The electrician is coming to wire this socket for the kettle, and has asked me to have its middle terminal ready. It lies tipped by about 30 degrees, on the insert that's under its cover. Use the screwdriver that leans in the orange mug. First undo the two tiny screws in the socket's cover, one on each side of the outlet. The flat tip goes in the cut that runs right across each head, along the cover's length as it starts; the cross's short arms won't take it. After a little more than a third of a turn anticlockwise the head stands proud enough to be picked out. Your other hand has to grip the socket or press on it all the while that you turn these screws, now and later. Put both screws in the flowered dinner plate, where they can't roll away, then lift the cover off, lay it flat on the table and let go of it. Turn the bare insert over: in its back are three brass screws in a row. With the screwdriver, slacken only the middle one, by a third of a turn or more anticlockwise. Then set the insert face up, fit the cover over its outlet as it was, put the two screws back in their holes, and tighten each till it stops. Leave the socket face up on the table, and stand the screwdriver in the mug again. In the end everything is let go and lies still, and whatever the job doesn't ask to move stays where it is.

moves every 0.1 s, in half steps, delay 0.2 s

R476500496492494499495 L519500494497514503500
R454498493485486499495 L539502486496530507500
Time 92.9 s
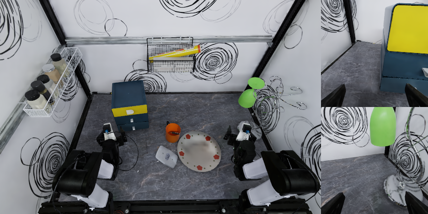C551 R604688368529511595596498471093 L434692368477516596597496524093

R420496486475476498489 L567502476492552512500
R403502482466472495492 L590500471490570516500
R393516481456470494488 L604502467487582519500
R393530479448470491492 L611510464485588520500
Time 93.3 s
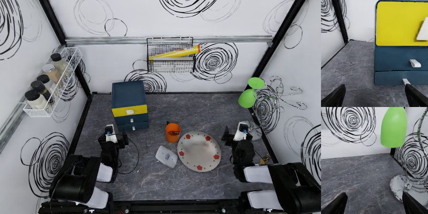C551 R593684366517516597599497483082 L441691364494518598600499506093

R397538474442472489488 L616522457482590521500
R399538468442474489492 L617530453480592523500
R399532466444474490488 L615526454480594523500
R402524465448474491492 L609512458484594522500
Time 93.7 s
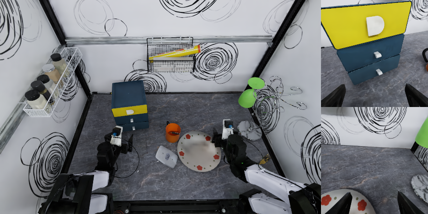C551 R575684364500533595600492503069 L454691360527524593596506471093

R401522467450474492488 L603506457487594519500
R398522466450472492492 L599510451487594519500
R394520464450470492488 L594518447484594518500
R392516464451468494492 L591520444484592518500
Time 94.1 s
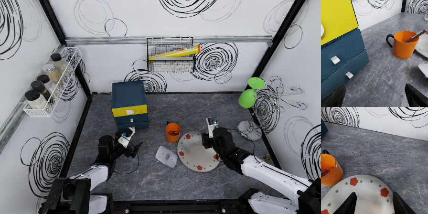C551 R557685361487553584597490522054 L468693355560535572574511433093

R390512463451468494488 L587518441484594518500
R391510461451468494492 L581518434484594516500
R413510463460474495492 L575518434482592515500
R436510466467480497500 L568518430480592515500
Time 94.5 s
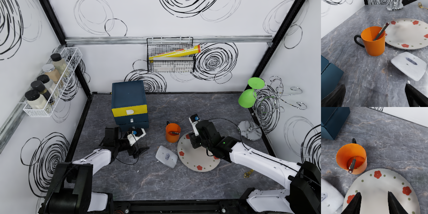C551 R535685358474572564590494543038 L482696352581548534533512406093

R470512471475488498500 L565516427478592514500
R485508480484494499500 L561512424478590514500
R494502487490498499500 L546506427478574509500
R494498494 L528500429478558508500
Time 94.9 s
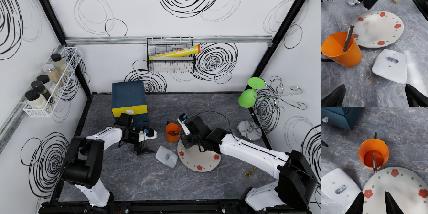C551 R528687354471580552586498551034 L494699349581558495488508401093

R492494497 L507494441482536504500
R490494499 L498492455484520503500
R492496499 L497492465487510502500
R496498499 L498492476487506502500
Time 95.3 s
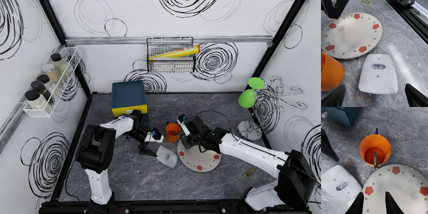C551 R528687354471581551586498551034 L498700343576560475466504406093

L500492481489504501500
L499492483489504501500
L501494485489502501500
L502496488491502501500
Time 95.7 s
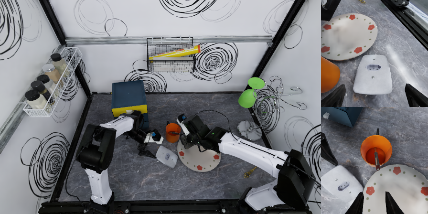C551 R528687354471582550586499551034 L497700341575559472464502407093

L501498492494500500500
L501498496
hold
hold
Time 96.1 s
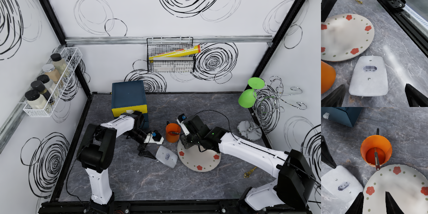C551 R528687354471582550586499551034 L497699340574559469462498407093

hold
R495510515503498503500 L498514512499500496500
R490522528505494504500 L497528522500502494500
R487532540509492505494 L498538525501502492500
R487538544509490505494 L501538523503502491500
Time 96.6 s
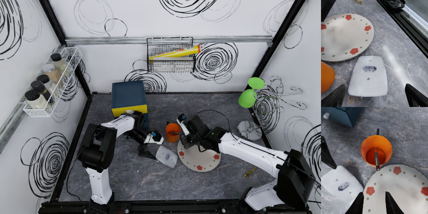C551 R527687354470581550586499552034 L497700340574559468462497408093

R490540543509490505494 L510530514505502491500
R491538539509490503500 L518524510507500492500
R492530529508492503500 L518514508508500494500
R492526523508494503500 L518516502506498496500
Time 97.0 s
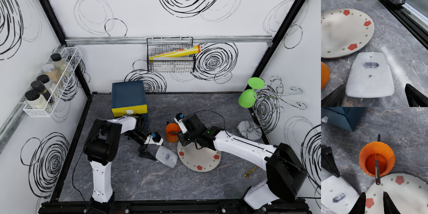C551 R525692360467579551584500554027 L498707341575556465461496408093

R494524517506496502500 L519520494
R499526516 L518522491
R503526511 L514518496
R505526510 L509512499
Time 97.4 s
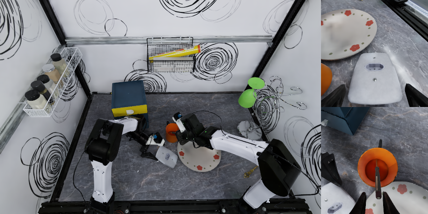C551 R522695364464577553583501556027 L500709342576556467460500408093

R505524510 L504508499
R503526509 L503506497
R503526511 L501506496
R505522510 L502506494
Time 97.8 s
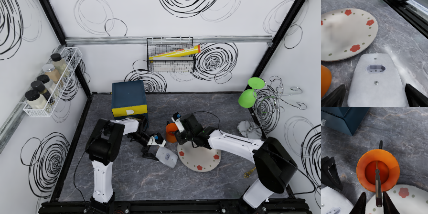C551 R521697365464577553583501556027 L501710342576557468461501408093

R506516508 L501506496
R506510506 L501504498
R507508504
R507508504
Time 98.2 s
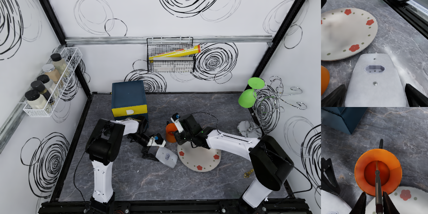C551 R521699366464577552583501556027 L501711342576556468461500408093

R509510503
R508510503
R507512498
R505508497
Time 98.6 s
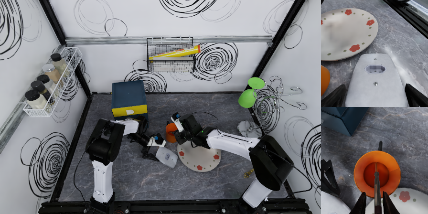C551 R521699367464577553583500556026 L501711342577556468461500408093

R503504497
hold
hold
hold
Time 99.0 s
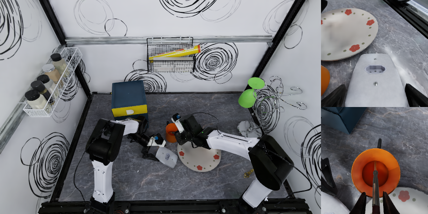C551 R522700366464577553583500556026 L501711342577556468461500408093

R500500500500500500494 L501500498500502500494
R500500500500500500494 L501500498500502500494
R500500500500500500488 L501500498500500500488
R500500500500500500488 L500498500500500500488
R500500500500500500490 L500498500500500500488
R500500500500500500493 L500498500500500500488
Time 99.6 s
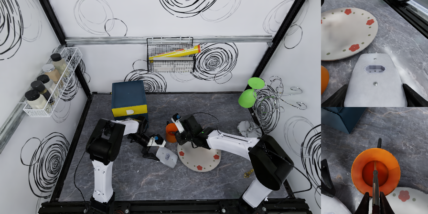C551 R522700366464577553583500556011 L501711342577556468461499408081

R500500500500500500494 L500498500500500500494
R500500500500500500495 L500498500500500500494
R500500500500500500495 L500498500500500500494
R500500500500500500504 L500498500500500500504
